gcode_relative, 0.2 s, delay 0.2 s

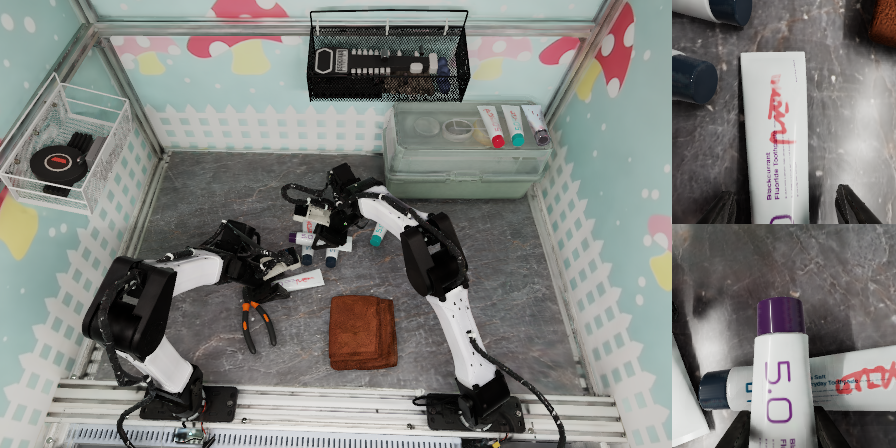R 405 53 42, -9 60 -79, 99 -5 -15, 37. L 281 135 27, 16 -57 -80, -95 -30 2, 55. Camera -167 -17 970, 56 2 -83, 3 -100 0

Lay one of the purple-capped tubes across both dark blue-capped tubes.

T1 G91 G1 X1.2 Y-0.1 Z13.4 A0.8 B-0.9 C0.0 S50.2
T2 G91 G1 X-0.2 Y-0.4 Z-1.2 A0.0 B0.0 C0.0 S55.6
